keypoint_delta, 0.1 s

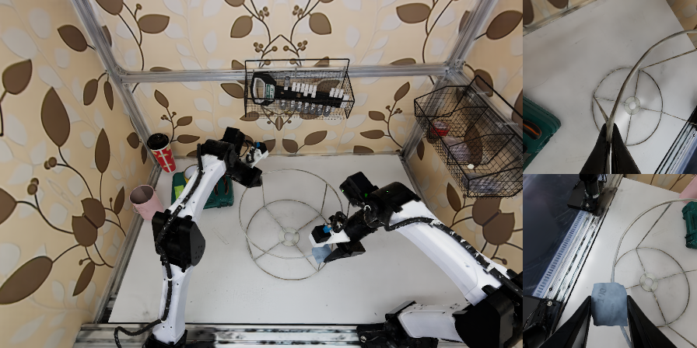R 138 661 301, -62 77 -17, -31 -4 95, 43. L -40 686 560, 50 84 21, 71 -26 -66, 3. Camera 879, -3 75 66, 100 4 0

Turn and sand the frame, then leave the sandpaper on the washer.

R499500510490504555518506473 L501500498496501501503499495
